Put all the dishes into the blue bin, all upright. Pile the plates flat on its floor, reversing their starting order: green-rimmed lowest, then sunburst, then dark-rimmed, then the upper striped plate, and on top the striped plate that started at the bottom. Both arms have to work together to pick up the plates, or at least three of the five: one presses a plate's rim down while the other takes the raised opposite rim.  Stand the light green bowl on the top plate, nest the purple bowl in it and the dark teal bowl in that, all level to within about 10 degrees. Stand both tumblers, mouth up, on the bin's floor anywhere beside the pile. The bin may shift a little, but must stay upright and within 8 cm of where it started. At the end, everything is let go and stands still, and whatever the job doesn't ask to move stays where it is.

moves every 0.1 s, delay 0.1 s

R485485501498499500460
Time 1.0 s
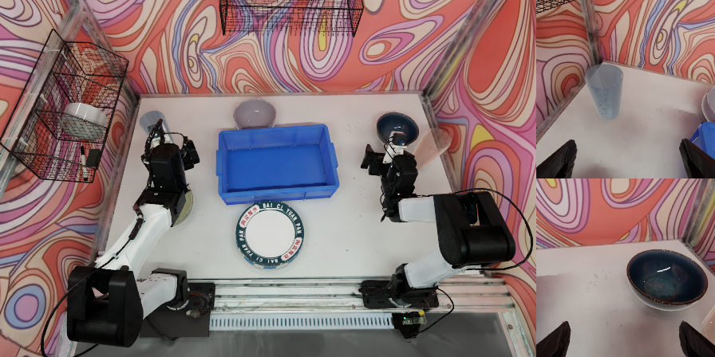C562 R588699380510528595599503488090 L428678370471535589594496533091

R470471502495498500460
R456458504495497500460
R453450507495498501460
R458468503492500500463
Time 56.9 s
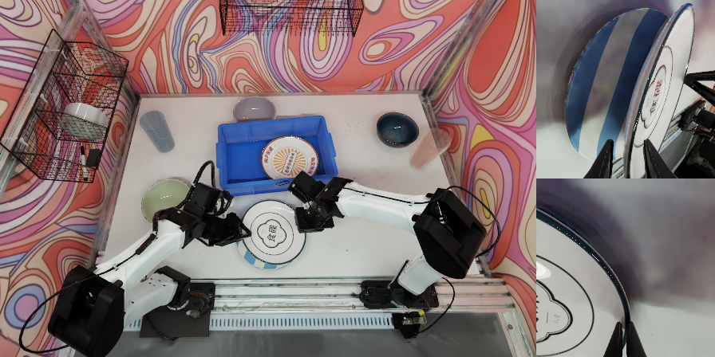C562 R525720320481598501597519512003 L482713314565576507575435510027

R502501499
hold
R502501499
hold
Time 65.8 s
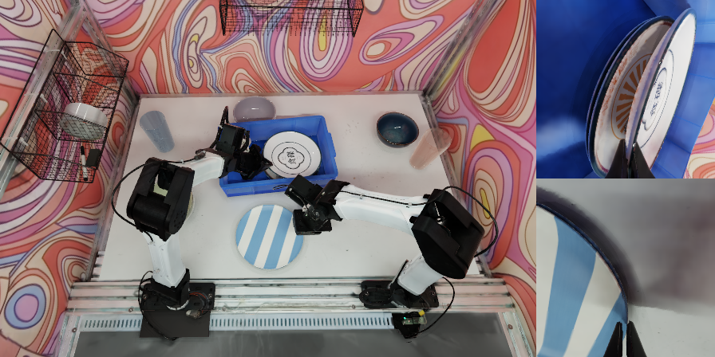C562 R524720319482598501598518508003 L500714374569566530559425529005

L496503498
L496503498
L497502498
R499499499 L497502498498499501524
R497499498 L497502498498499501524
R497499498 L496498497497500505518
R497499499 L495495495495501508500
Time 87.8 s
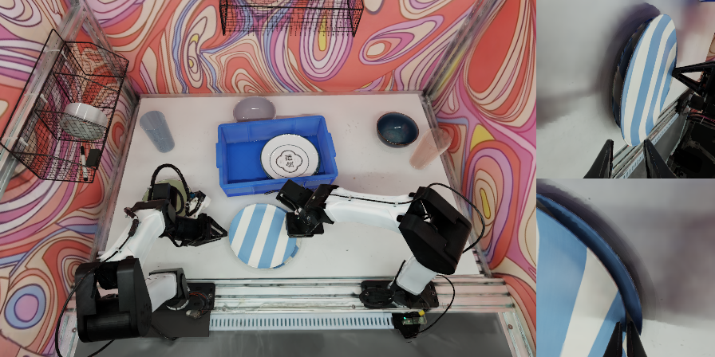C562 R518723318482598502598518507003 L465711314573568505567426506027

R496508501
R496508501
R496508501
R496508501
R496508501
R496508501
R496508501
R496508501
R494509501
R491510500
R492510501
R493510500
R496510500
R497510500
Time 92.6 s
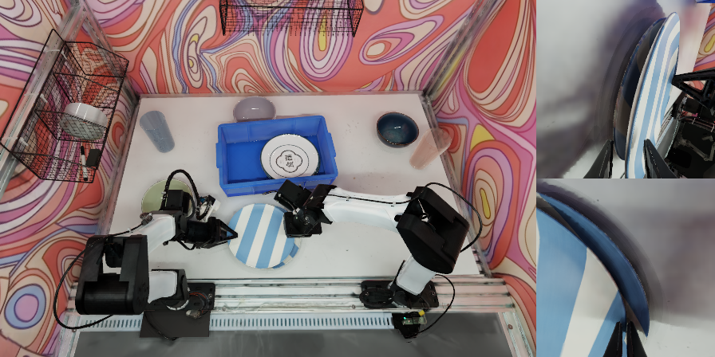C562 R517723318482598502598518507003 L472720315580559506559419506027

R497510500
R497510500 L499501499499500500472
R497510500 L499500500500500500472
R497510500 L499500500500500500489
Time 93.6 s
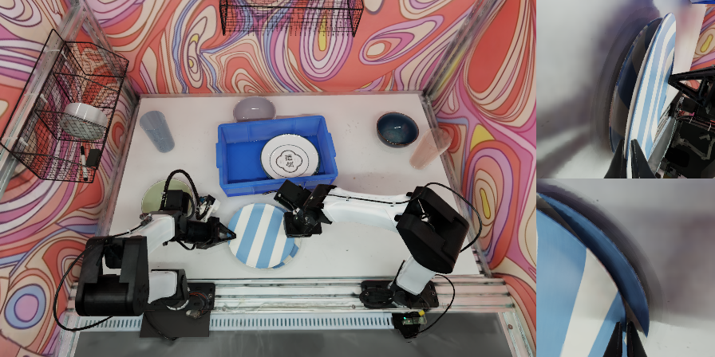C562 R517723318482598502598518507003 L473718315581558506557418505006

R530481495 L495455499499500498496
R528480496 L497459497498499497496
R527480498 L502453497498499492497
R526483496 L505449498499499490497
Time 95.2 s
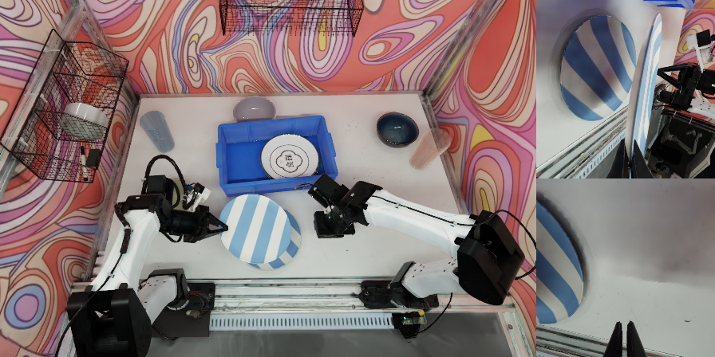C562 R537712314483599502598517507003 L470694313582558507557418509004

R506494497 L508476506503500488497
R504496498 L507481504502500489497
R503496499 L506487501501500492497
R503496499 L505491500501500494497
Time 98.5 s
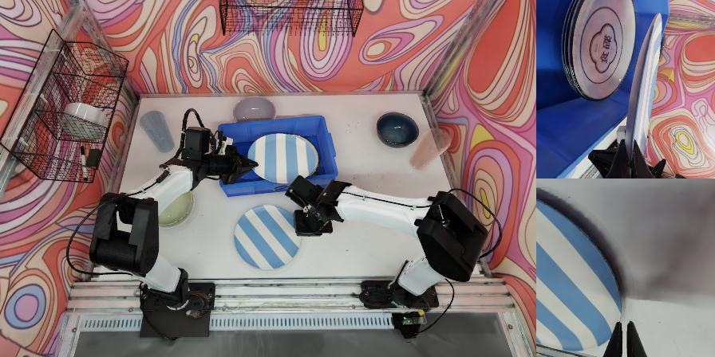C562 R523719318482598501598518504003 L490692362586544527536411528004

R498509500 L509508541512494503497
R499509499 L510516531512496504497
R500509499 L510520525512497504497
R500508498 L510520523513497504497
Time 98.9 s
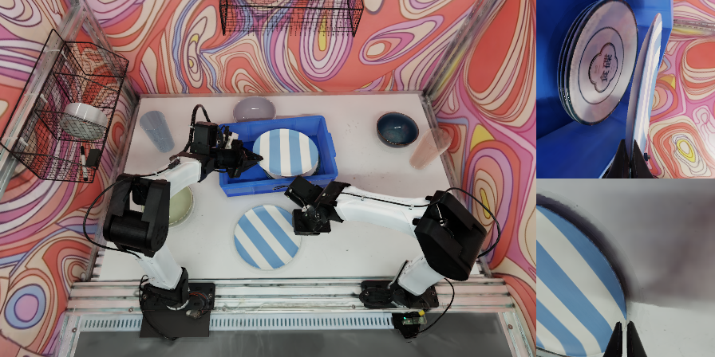C562 R522720319480598502598520504003 L494697369586544526537411529004

R500507498 L506512523514496503497
R500505499 L503512521514494503497
R500502500 L500513518514493503497
L500517515512492504497
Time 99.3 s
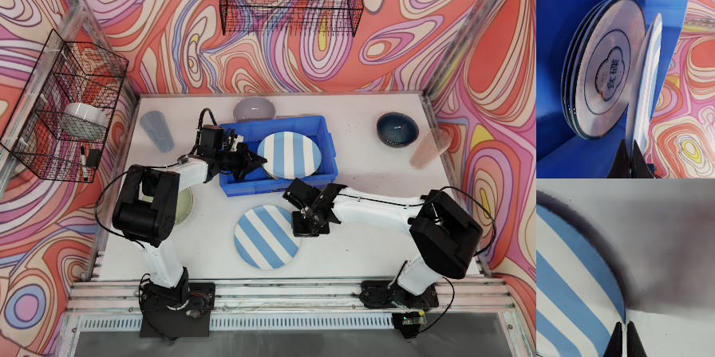C562 R522721318482598502598518504003 L496703370587543526536411526004

L499519514510492505497
L499521512508492506497
L498523510507492506497
L497524508507492507497
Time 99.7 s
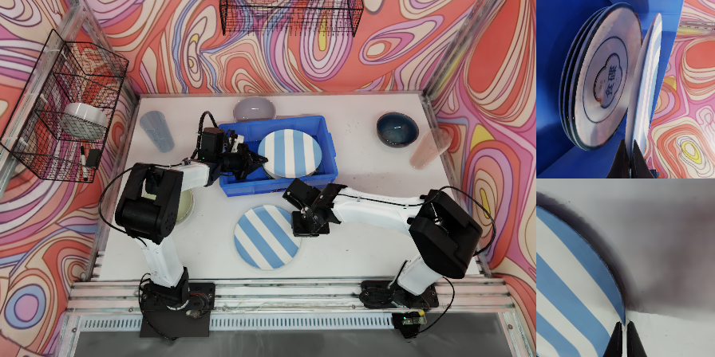C562 R522722318482598502598518504003 L497704372587539529534409523004

L497526507506492507497
L497528506506492508497
L497530506505492509497
L496528505505493509497
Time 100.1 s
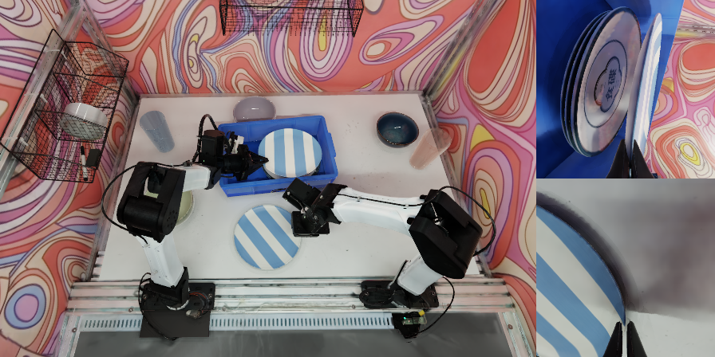C562 R522722318482598502598518504003 L497705372587537531531408522004

L496526504504493509497
L497514505506495507497
L498509506507496506497
L498508506507496505497
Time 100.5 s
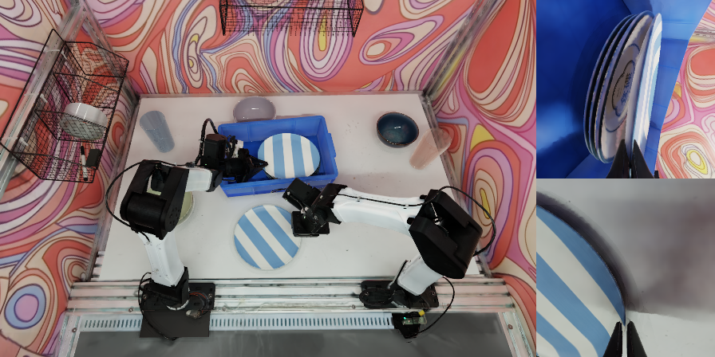C562 R522722318482598502598518504003 L497710372585541532534409525004

L498508505506496505497
L498508505506496505497
L497507505504496504497
L496506505502496503497
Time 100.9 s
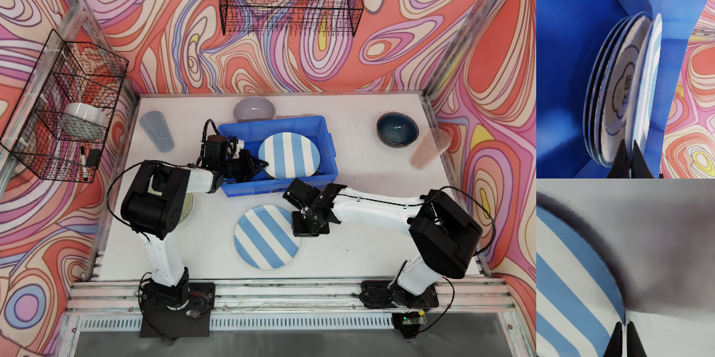C562 R522722318482598502598518504003 L497711372584542535536409520004

L495505505500497502497
L495505504499497501497
L496504503
L497504502
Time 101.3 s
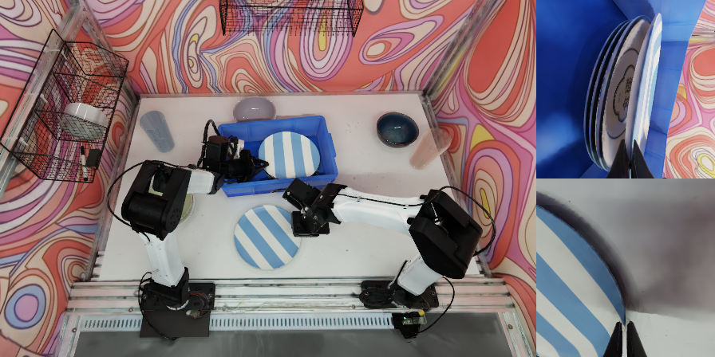C562 R522722318482598502598518504003 L497711373583542537538409519004

L498504501
L498504500
L499503500
L498504500
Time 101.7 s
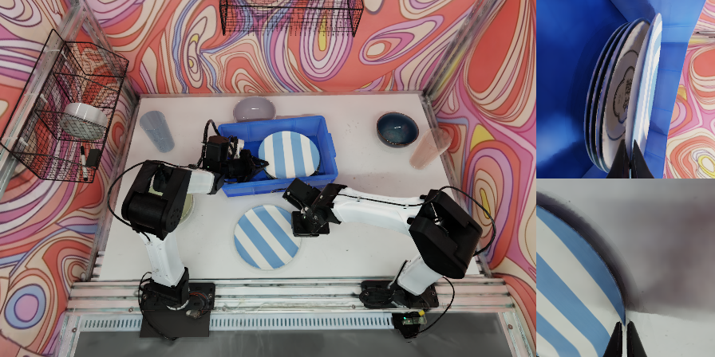C562 R522722318482598502598518504003 L497711373583542537538409519004

L498504499
L498504499
L498504499
L498504499
L498504499
L498504499
R499499499 L498504499498500501514
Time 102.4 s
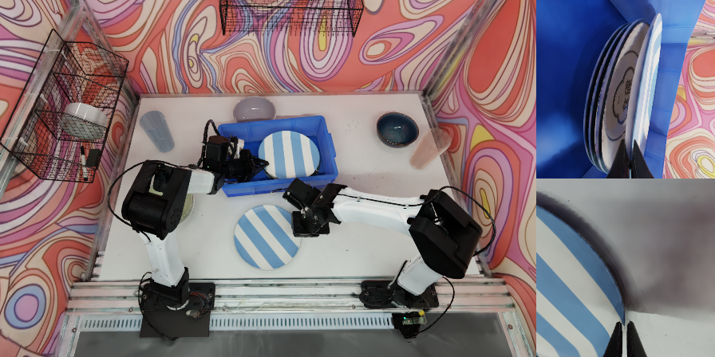C562 R522722318482598502598518504003 L497711373583542538537409519004

R498499499 L498504499498500501513
R498499499 L499505499495500508510
L499507499492500515500
L498507499489500521500
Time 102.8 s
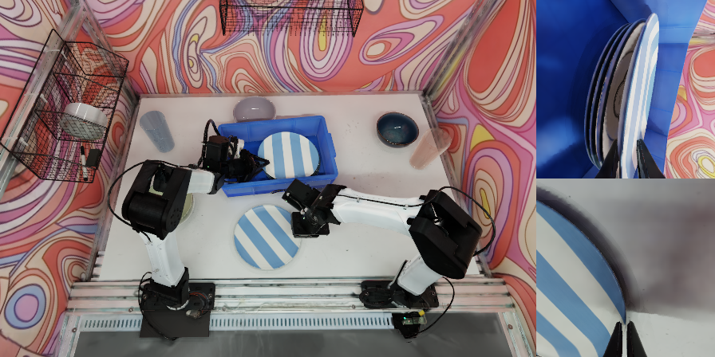C562 R522722317482598502598518505003 L497712373582544537539410521016

L499503500489500524500
R499499501 L498503497487499528500
R499499501 L496503494487499529500
R499499501 L495503493487499529500
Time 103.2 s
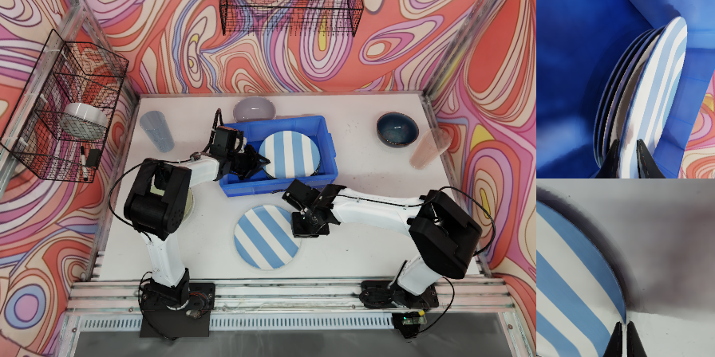C562 R522722317482598502598518504003 L497714375571563532556422529016

L495503492487500529500
L494501491490500522500
L493498490493500515500
L489493487495499509500
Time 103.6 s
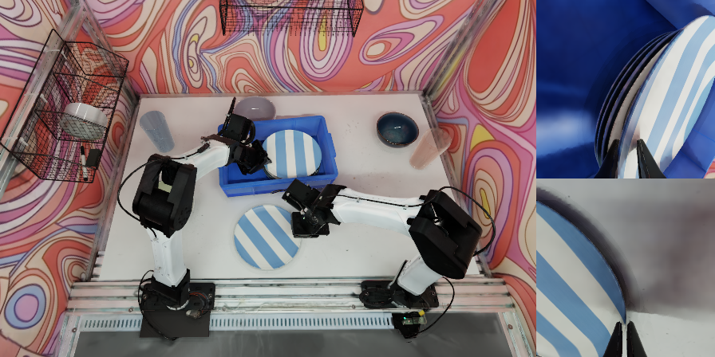C562 R522722317482598502598518504003 L498715376556579525571439534016

L487488487496499507500
L484482486496499506500
L482476483496500506500
L481462483499500500500
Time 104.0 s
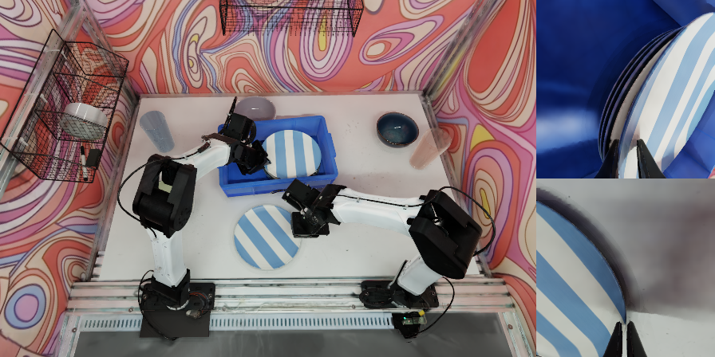C562 R522722317482598502598518504003 L497714375554581524573441535016

L481449486503500494500
L485449488504500492500
L492444483507503489500
L494446475507506488500
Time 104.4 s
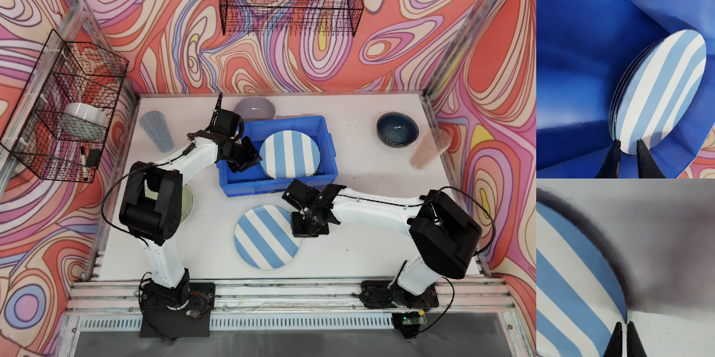C562 R522721317482598502598518504003 L490706374556578527570438536016

L496453472506507489500
L493459467504509492500
L490466461503511497500
L488476451500513500500
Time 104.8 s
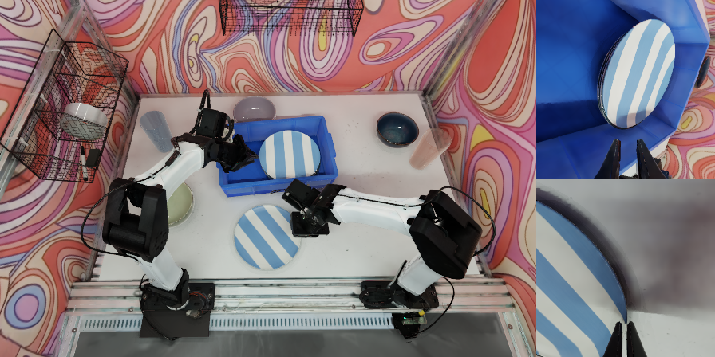C562 R522721317482598502598518504003 L487696369563572529565430530016

L486481445499513502500
L484484444498513502500
L484486443498513501500
L484488443498514500500
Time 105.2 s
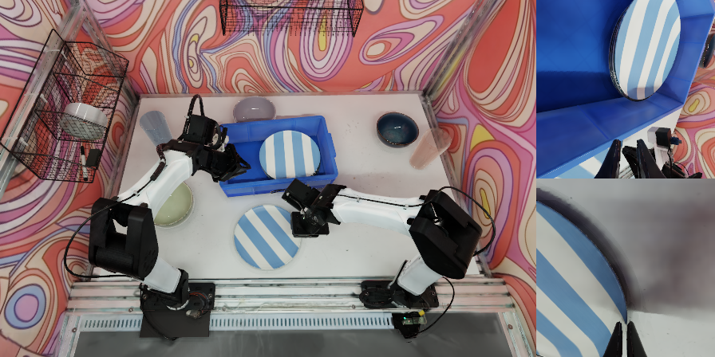C562 R522721317482598502598518504003 L482693357564573523569432523016

L484490442498514500500
L485490442498514499500
L485491442498514498500
L486497443498513497500
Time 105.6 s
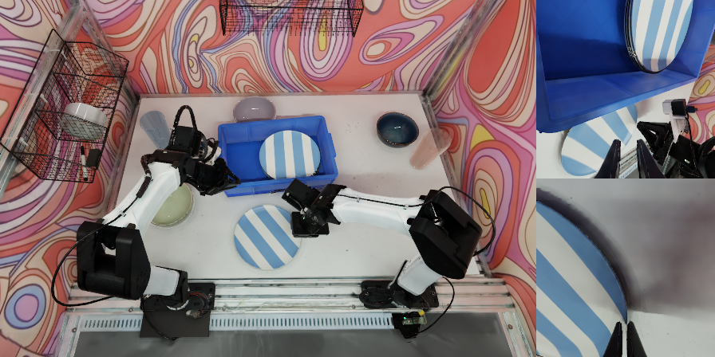C562 R522721317482598502598518504003 L475693344565574516572433517016

L487503444498513496500
L490512447498512495500
L492516452499511494500
R500506500 L494520457499510494500
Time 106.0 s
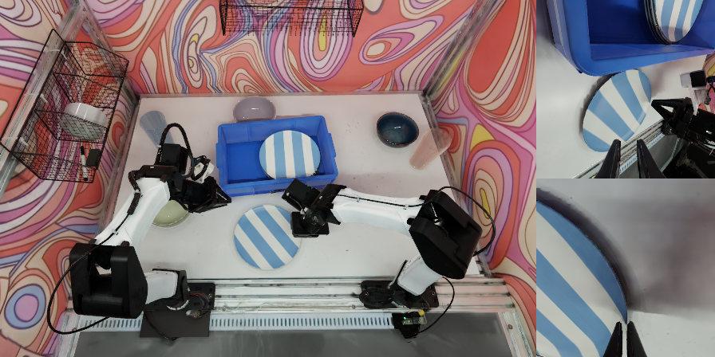C562 R522721317482598502598518504003 L469698332567573510572432512016

R500511500 L496518463500509494500
R500512500 L500510472502508495500
R501512500 L502506478503507495500
R502512498 L502504482504506495500
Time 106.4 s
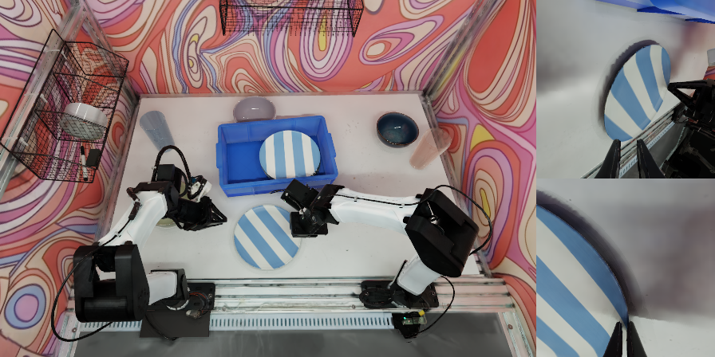C562 R521723318482598502598518504003 L466707322570572504571430510016

R502514498 L501504483502505495500
R502515498 L502502484501504495500
R503515498 L503500486501504495500
R503515497 L503500486500504496500
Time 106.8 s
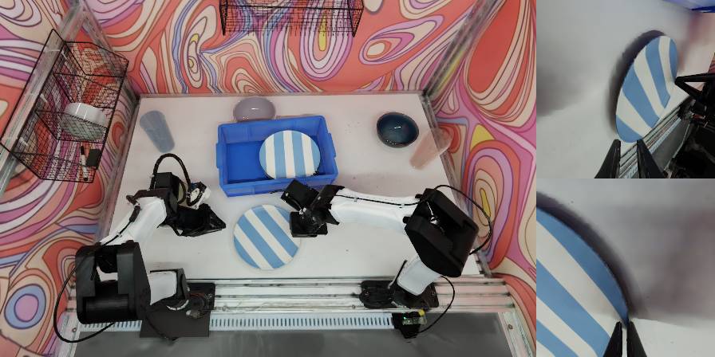C562 R521723318481598503598519504003 L465711320571571504570429506016

R504515497 L503500486499503496500
R504515497 L504500487499503496500
R505516497 L504500486498503496500
R505516496 L504499487498503495500
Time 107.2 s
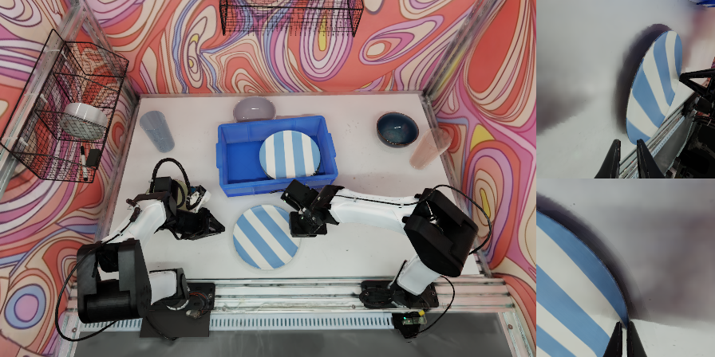C562 R521723319481598503598519504003 L464713318571570504570429503016

R505513496 L504496488498502496500
R505512496 L505494490498502496500
R505512496 L506492490498502496500
R505512496 L506491490498502496500
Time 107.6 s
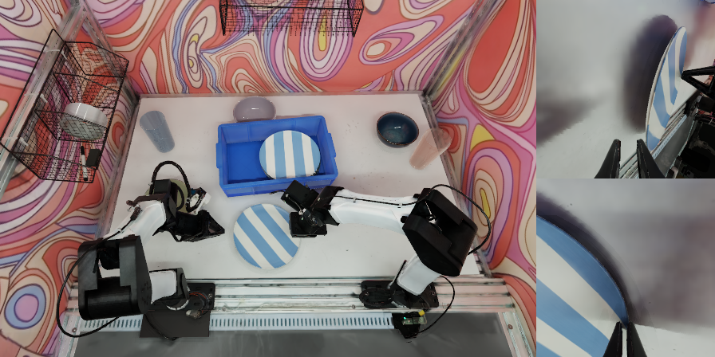C562 R521724319481598504598519504003 L463715317571570504570428503016

R505512496 L506491490498501496500
R505512496 L506492490497501496500
R505512496 L505492491498501497500
R505512496 L503494492497501497500
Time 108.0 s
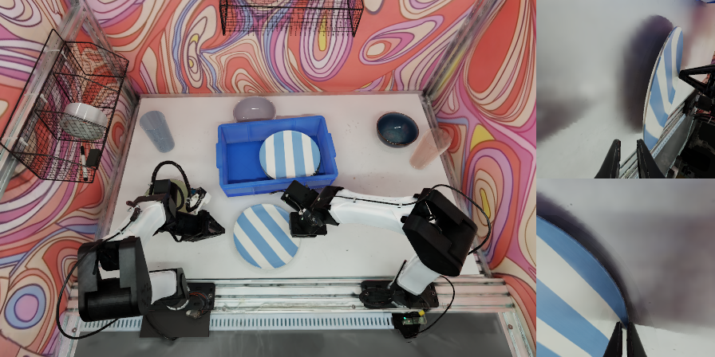C562 R521724319481598504598519504003 L464714317573569504569427502016

R505512496 L502496494
R505512496 L501498496
R505512496
R505512496
